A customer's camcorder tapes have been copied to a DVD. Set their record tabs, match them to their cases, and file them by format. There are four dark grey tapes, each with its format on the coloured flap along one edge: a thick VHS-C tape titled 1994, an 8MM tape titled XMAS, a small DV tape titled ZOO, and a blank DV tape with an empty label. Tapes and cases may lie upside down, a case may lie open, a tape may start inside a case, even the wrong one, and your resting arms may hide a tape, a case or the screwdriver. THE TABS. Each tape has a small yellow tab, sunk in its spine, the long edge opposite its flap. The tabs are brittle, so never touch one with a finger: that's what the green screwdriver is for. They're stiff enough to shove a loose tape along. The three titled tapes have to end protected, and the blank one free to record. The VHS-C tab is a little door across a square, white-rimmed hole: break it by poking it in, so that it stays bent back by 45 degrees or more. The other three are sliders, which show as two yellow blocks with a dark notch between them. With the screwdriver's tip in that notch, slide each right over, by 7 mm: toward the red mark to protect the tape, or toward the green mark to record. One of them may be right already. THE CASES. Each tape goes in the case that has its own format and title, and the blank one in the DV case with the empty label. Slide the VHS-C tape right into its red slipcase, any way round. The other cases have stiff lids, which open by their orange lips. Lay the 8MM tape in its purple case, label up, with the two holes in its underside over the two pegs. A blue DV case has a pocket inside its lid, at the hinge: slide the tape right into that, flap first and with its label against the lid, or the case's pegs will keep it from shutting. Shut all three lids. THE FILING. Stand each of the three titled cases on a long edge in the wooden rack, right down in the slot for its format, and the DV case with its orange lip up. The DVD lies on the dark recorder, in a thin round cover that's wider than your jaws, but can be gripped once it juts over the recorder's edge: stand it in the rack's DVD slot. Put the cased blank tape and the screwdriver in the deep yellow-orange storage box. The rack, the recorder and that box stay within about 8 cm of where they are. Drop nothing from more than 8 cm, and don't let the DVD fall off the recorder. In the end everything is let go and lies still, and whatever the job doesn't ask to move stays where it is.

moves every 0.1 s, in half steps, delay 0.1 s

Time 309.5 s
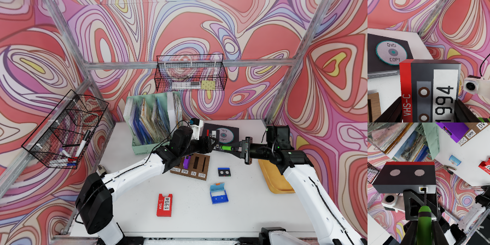C546 R539636343414534538490562422015 L531645359580534550559440446058

R524474472 L506496495
R525466466
R527460464 L496504504
R519466470 L489510511498494504490
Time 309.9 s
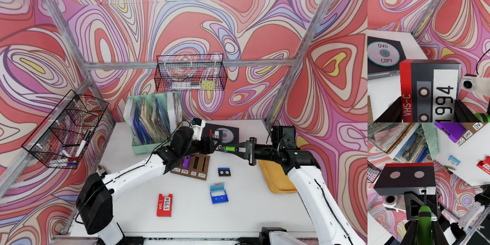C546 R543634341415535539490562422015 L533642356583530547554439442058

R512474477 L487514513499492506490
R504482482 L487516513497492506490
R503484486 L487516511497494506490
R503484490 L489514511499494506490
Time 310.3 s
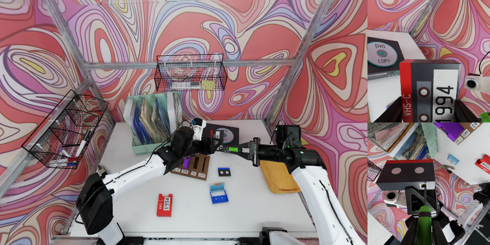C546 R545632338415536539490562422016 L534642356583530547554439442058

R499486492 L491512509498496504490
R500490498 L494510503
R498496500 L498506500
L500504498
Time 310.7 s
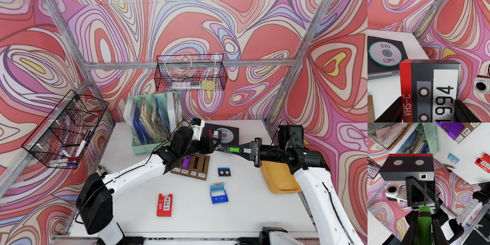C546 R545631337415535539490563423016 L532643357582531548556439444058

hold
hold
hold
R496504504
R493506509
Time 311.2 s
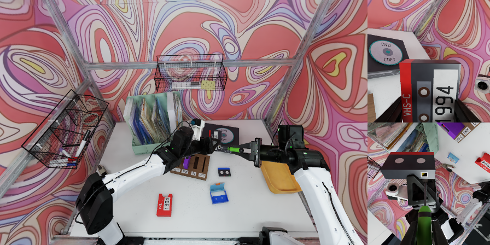C546 R545630337415535539490563423016 L532644357582532548557439444058

R489512511
R489518511498500500490
R487524511
R489526511
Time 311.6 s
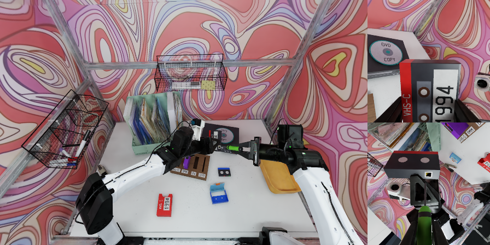C546 R544630339414533539490564424016 L532644357582532548557439444058

R493522511494502499490
R497522508494502499490
R499520508494502497490
R499522508494502497490
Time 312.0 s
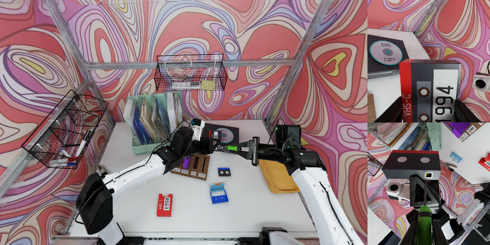C546 R543630339414533539490565424016 L532644357582532548557440444058

R499522508494502497490
R499520506494502499490
R498516504
R500508502
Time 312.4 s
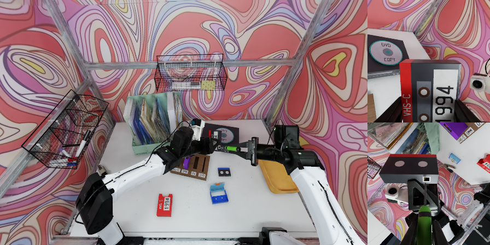C546 R543632340414534539490563423016 L532644357582532548557440444058

hold
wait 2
R498502502
R496504504
R494508505
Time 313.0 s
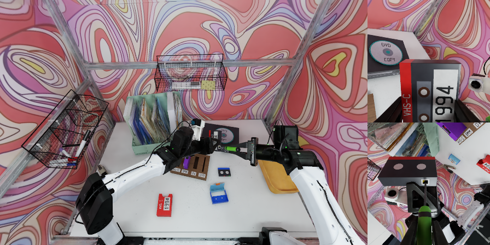C546 R543633340415534539490563423016 L532644357582532548557440444058

R494508505
R495510508
R493510511
R491512513
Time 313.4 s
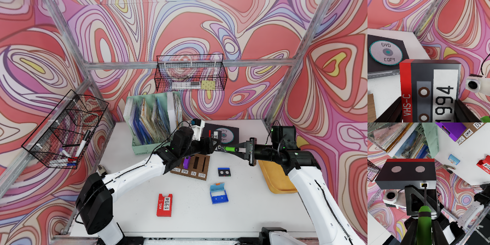C546 R542635341414535539490562422016 L532644357582532548557440444058

R491512513
R491510513
R491512515
R491510515 L504496496
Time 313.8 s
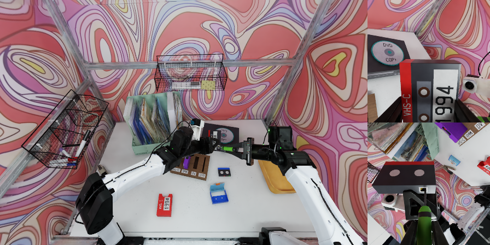C546 R540636342414534539490562423016 L531644358581532549558440445058

R493510513 L505494494
R497508510 L505494494
R499506510 L509494491
R501504512 L509494489
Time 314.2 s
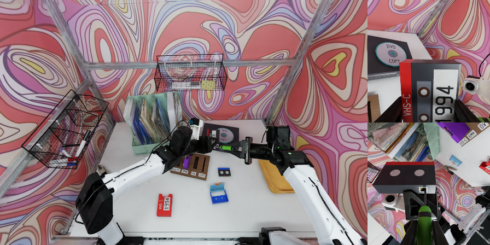C546 R539636344414534539490563423016 L530644359580533551559440446058

R503504514 L509494489
R507498509 L509492489
R508494505 L511490489500506496490
R514488497 L511490489502506496490
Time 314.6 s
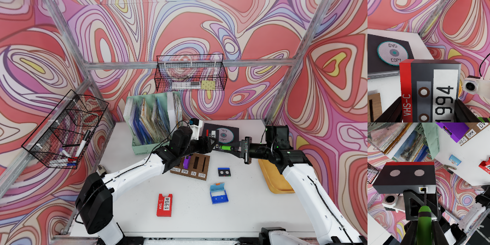C546 R539637344414534538490562422016 L530645359579534551560441446058

R517482486 L511490489502506496490
R520476478 L509490491
R524472474 L508490495
R525466470 L502494500
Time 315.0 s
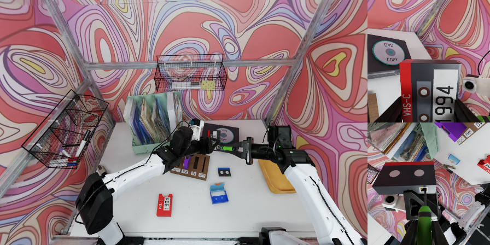C546 R541636342414534537490560421015 L532644357582532548556440444058

R527462468 L495500506
R520466474 L489504513498492502490
R510470479506500499490 L483510518496490504490
R505478486506500499490 L482512520497490506490
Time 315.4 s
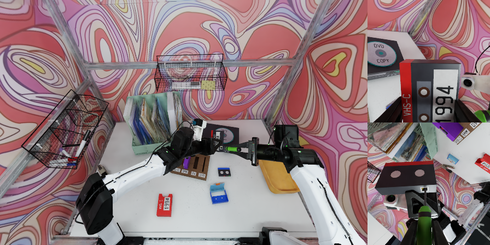C546 R544633340415535538490560421016 L534642355584529545553439441058

R503480488 L485512515497490506490
R503482490 L487510515497492506490
R503482490 L489506513498492504490
R503482492 L491500511
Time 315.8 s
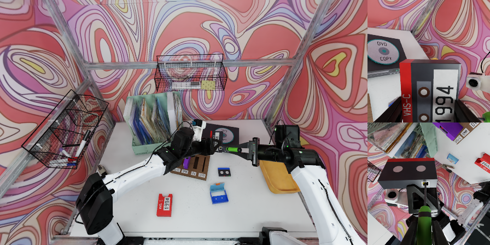C546 R544633339415536538490560421016 L533644356583532546555439443058

R503486494 L497500506
R502494496
hold
hold
